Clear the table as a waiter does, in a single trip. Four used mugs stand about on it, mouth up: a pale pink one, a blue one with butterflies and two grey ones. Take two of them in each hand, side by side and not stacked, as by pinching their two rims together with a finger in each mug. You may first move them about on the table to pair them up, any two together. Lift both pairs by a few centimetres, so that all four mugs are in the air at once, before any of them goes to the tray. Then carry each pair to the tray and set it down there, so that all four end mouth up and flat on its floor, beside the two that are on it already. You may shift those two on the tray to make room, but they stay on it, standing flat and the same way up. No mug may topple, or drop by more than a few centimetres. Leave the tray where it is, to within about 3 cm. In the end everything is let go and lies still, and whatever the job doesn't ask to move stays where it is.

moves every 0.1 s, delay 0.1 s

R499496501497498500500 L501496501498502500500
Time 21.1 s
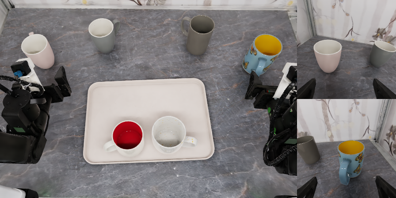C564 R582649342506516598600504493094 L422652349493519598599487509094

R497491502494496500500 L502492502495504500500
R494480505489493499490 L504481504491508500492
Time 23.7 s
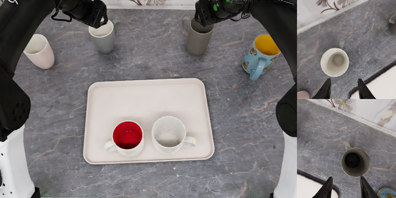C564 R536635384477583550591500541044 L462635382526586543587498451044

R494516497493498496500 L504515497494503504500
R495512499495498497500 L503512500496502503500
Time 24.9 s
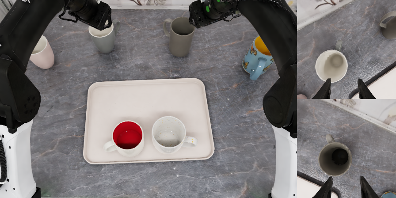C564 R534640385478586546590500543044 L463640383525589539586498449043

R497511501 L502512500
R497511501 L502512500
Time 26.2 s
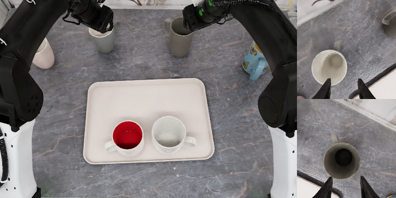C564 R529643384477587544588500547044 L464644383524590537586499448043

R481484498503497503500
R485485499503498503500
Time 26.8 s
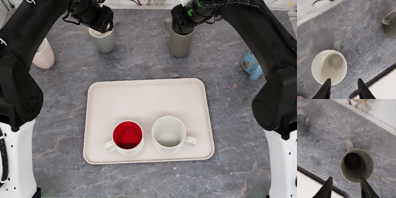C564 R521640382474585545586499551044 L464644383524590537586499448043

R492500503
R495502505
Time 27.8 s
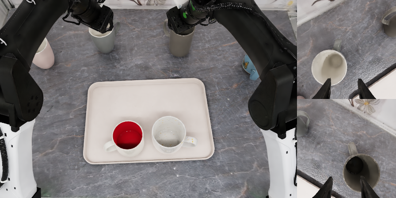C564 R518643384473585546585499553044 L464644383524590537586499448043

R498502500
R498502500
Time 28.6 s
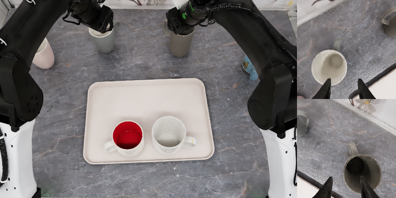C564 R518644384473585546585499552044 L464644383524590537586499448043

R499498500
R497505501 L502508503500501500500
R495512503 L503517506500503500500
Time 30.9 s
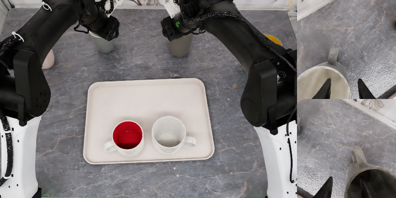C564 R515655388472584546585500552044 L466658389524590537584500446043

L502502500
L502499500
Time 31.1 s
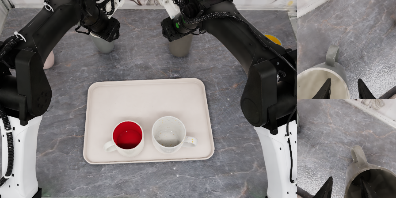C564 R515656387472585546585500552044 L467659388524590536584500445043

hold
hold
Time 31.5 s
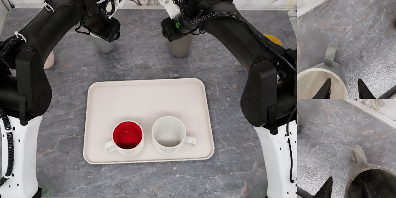C564 R515656387472585546585500552044 L467659388525590536584499445043

R500499500500500500460 L500499501500500500460
R500499500500500500480 L500499501500500500480
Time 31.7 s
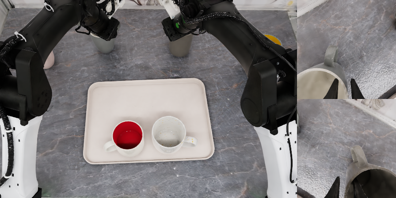C564 R515656387472585546585500552016 L467659388525590536584499445015

R500499500500500500491 L499499500500500500492
R500499500500500500491 L499499500500500500492
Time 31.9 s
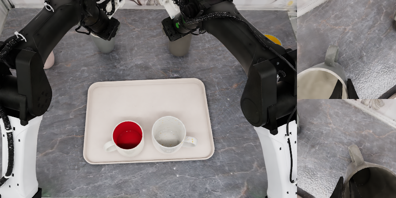C564 R515656388472584546586500552010 L467659388525590536584499445010

R500499500500500500491 L499499500500500500492
R501491498 L499491499
R502483497 L497483497
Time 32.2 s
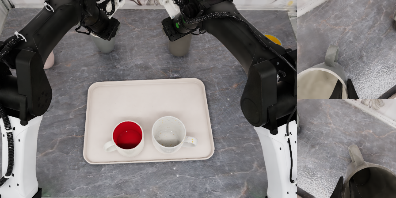C564 R515656388472584546586500552010 L467659388525590536584499445010

R503476495 L497476495
R504470495 L496470496
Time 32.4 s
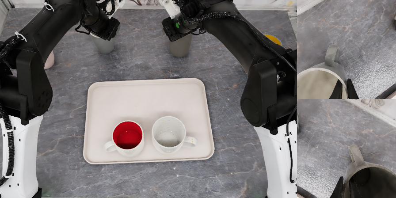C564 R515656387472585545586500552010 L467659388525591535584498445010

R502471499503500501491 L497471499504500500492
R500471503505500502491 L498474503505500499492
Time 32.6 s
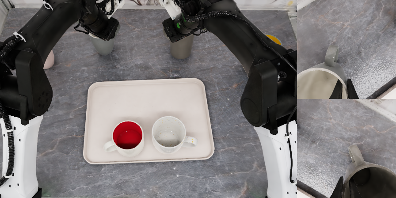C564 R516655385474587541586501552010 L467658386524592532584497445010

R499471506506500503491 L499478503505500499492
R499471506507500503491 L499477504506500499492
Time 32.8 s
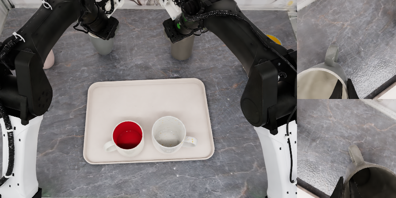C564 R516655384474588541586501552010 L466657385524592531584497445010

R499471507507500503491 L499477505506501499492
R498471507507500503491 L499477506507500499492
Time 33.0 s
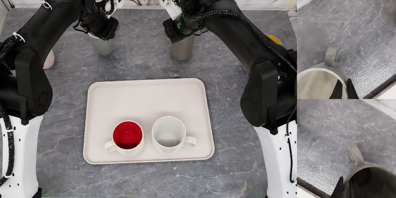C564 R516655384474588540586501552010 L466657385524592531584497445010

R498472507507500503491 L500477506506500499492
R498473506507500503491 L500478505506500499492
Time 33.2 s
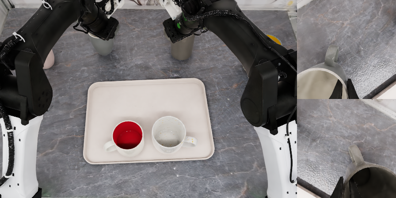C564 R516655384474588541586501552010 L466657385524592531583497445010

R499477505506500502491 L500478505506500499492
R499479504505500502491 L500482503505500499492
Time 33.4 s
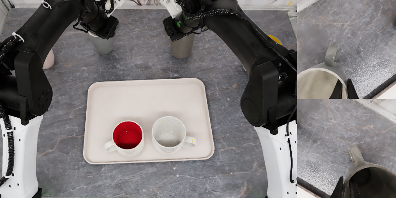C564 R516653385474587542586501552010 L467656386524592532583497445010

R499482504504500502491 L500488503504500500492
R499487504504500501491 L500496503
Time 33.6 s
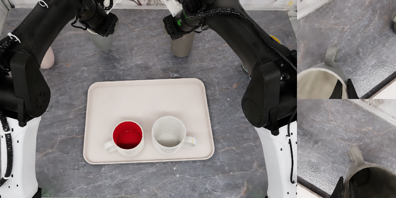C564 R516651385473586543586501552010 L467652386525590535583498445010

R499494502 L499504502
L499506501
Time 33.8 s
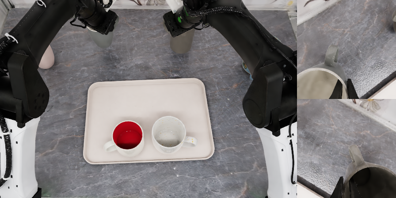C564 R515649386472585545586500552010 L467650386525590536583499445010

R501505500 L499506501
R501506500 L499506500
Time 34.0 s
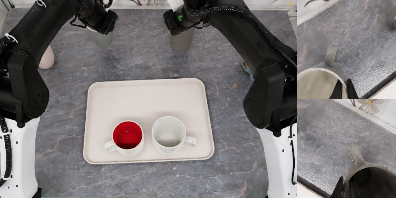C564 R515647386472584546586500552010 L467650386525590536583499445010

R501507499 L499506500
R501507499 L500506500
R501507499 L499506499
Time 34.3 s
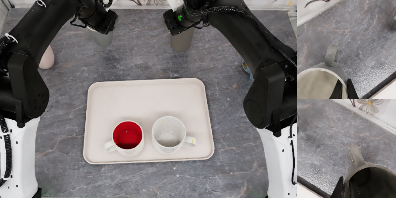C564 R515647386472584547586500552010 L467650387525589537583499445010

R501506499 L499506499
R501505499 L500506499
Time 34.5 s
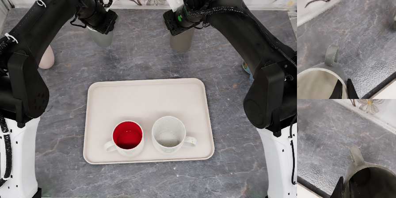C564 R515647386472584546586500552010 L467650387525589537583499445010

R500503499 L500506499
R500503499 L500505499
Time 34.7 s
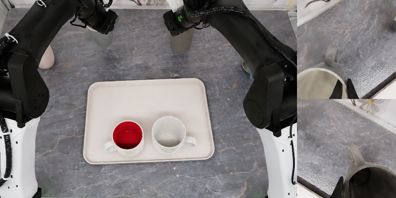C564 R515648386472584546585500552010 L467650387525589537583499445010

R500502500 L500506499
R501502500 L500506499
R500502500 L500505499
R500502500 L500505499
L500505499
L500505499
L500504499
L500503500
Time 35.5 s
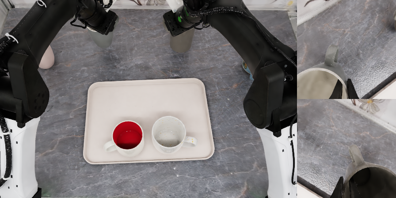C564 R515648386472584546585500552010 L467651387525590536583499445010

hold
hold
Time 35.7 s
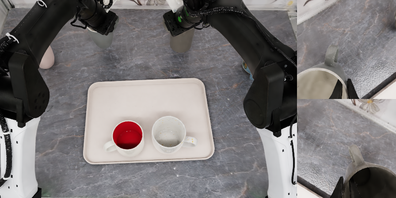C564 R515648386472584546585500552010 L467651387525590536583499445010

hold
hold
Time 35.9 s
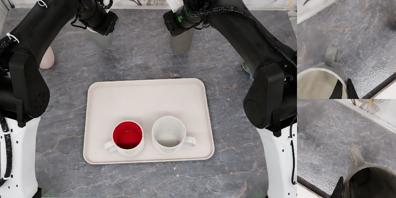C564 R515648386472584546585500552010 L467652387525590536583499445010

hold
R508502498499502500491 L494500495500499500492
R516502496499504500491 L488500490500497500492
R527502493499508500491 L479497482500495500492
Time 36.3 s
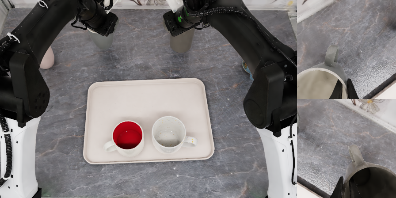C564 R515649385472585545585500552010 L466655386525591534583498445009

R537495491501511501491 L471481480503492499492
R544483495504514502491 L464472480506490499491
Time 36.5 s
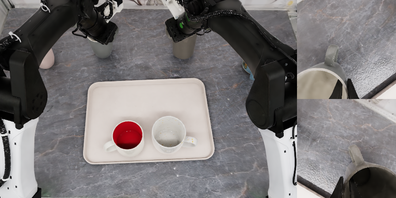C564 R519654382475587542586501550010 L464659382523592531584497445010

R545474499507515503491 L461473481506489499492
R544477500507515502491 L463473483507489498492
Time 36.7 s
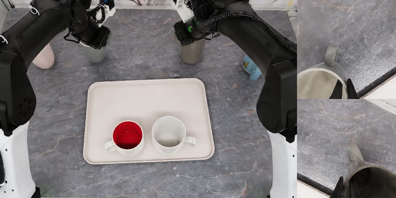C564 R526654380477588543589501545010 L458659377521593531586497449010

R543483498506515502491 L467473483508489498492
R542489496505515501491 L468474483507489498492
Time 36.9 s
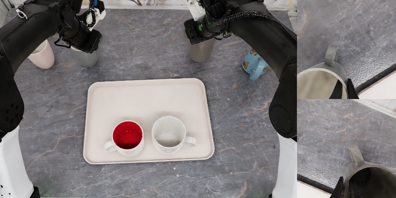C564 R533651380480587546592501539010 L452658373520593532588497453010

R542490494504515501491 L468475482507490499492
R540489495504515501491 L470476484507490499492
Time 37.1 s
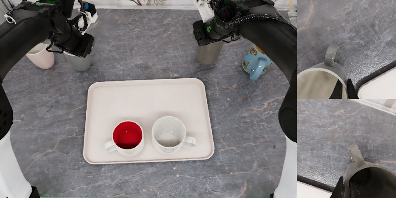C564 R539652378483587547594500533010 L448657369518592534591497458010

R537487496505514501491 L471479485506491499492
R525487499505510501491 L481480492506493499492
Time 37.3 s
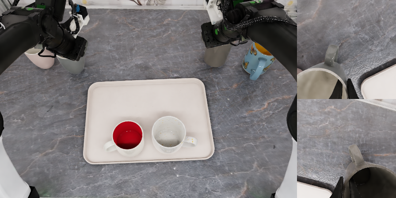C564 R546652376487587548596500527010 L443657366517592535592498461009

R521490499504508501491 L485483494506494499492
R519493499504508501491 L487486494506495499492
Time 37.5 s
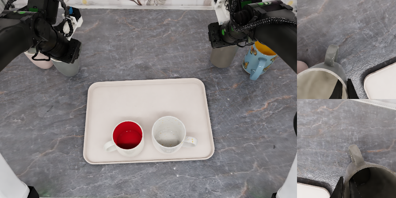C564 R549651376489586549597500523010 L440656364516592536593498464009

R515495498503507501491 L489486495505496499492
R513498498503506501491 L490487498505496499492
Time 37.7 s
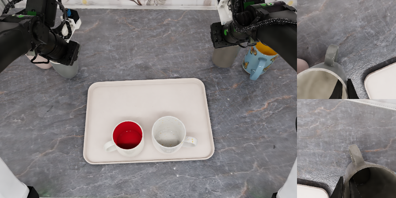C564 R552651376490586550598500520010 L438657363515592537594498465009

R511499500504505501491 L492489501505497499492
R508498500504504501491 L494489500505497499492
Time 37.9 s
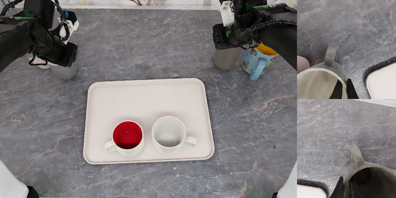C564 R553653375490586550598500519010 L437658362515592537594498466009

R507498500504504501491 L495490500505497499492
R505497502504503501491 L496490502505498499492
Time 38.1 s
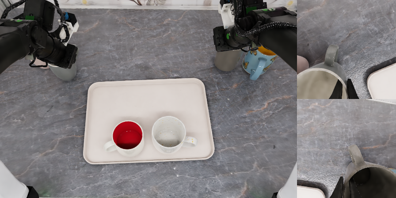C564 R554654375491586550598500518010 L437659362515592537594498467009

R504498502504503501491 L496492501504498499492
R504499502504503501491 L496494501503498500492
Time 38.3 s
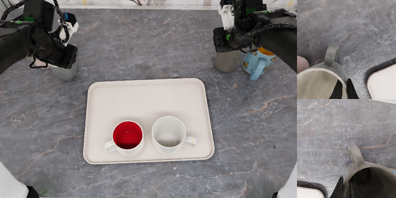C564 R554655375491586550598500518010 L437659362515591539594498467009

R504501501503503500491 L496497500503498500492
R505502501503503500491 L495499499502498500492
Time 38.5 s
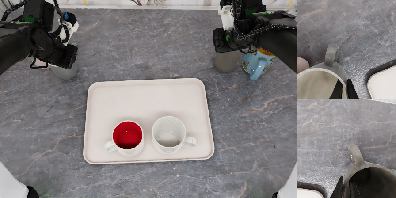C564 R554656375490586551598500518010 L437659363515591540594499467009

R505501500502503500491 L495499498
R505501499501503500491 L496499498
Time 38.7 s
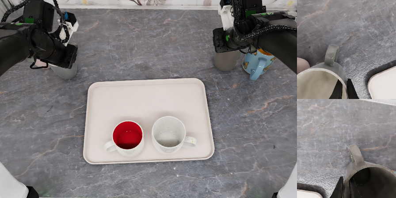C564 R554656376490585552598500518010 L437659363515590541594499467009

R505501498501503500491 L496499497
R505502498500503500491 L495499496
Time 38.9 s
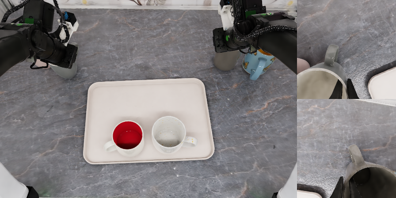C564 R554656376490585552598500518010 L437659363515590541594499467009

R505501498500503500491 L495500496
R505501497500503500491 L495500496
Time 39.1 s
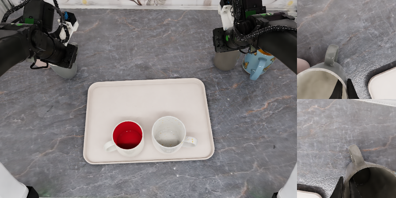C564 R554656376490585552598500518010 L437659363515590541594499467009

R505502497 L496500496
R504501498 L496500496
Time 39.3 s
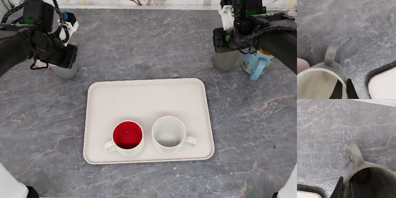C564 R554655376490584553599501517010 L437659363515589542594499467009

R504502498 L496500497
R503502498 L497500497
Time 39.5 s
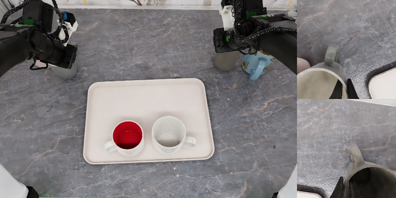C564 R554655376490584553599501516010 L437659363515589542595499467009

R503502498 L498500497
R503502498 L500500497
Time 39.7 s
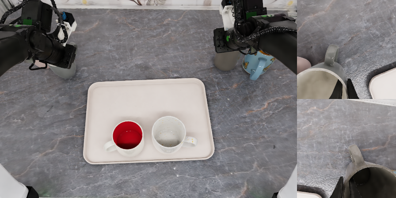C564 R554655376491584553599501516010 L436659363515589542595499468009

R502502498 L500500497
R502502498 L500500497
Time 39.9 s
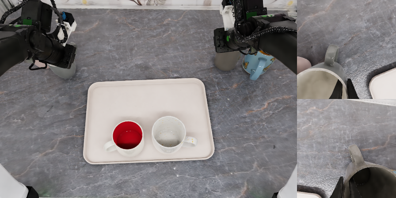C564 R554655376491584553599501515010 L436659363515589542595499468009

R501502498 L500500497
R501502498 L501500498
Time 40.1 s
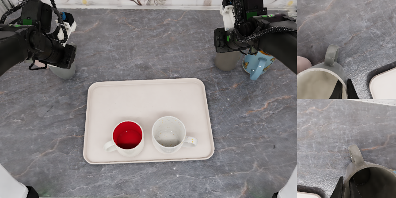C564 R555655376491584553599501515010 L436659363515590542595499468009

R500501498
R500501498
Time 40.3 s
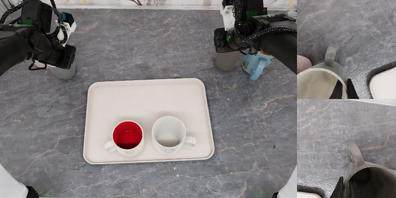C564 R555655376491584553599501515010 L436659363514590542595500468009

R500501498
R500501498
R500502499
R500502498
hold
R500501499499500500524 L501500500500500499525
R500501499499500500524 L501500500500500499525
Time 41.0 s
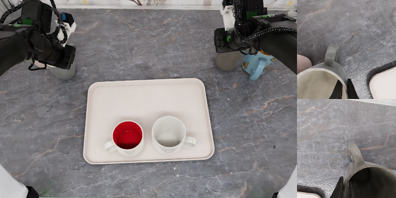C564 R555655375492584553599500515012 L436659363514590541595500468012

R499501499499500500518 L501499500500500499519
R496502499
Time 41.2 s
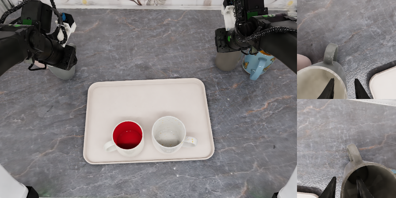C564 R556655375493584553599499514032 L436659362514590541595499469033

R495501500 L501499502
R495501500 L500499502
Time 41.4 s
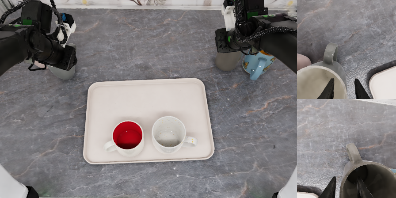C564 R556656375494585553599498514033 L436659362514590541595499469033

R496493497 L499490499
R497484494 L499481496
R499468489 L497464490
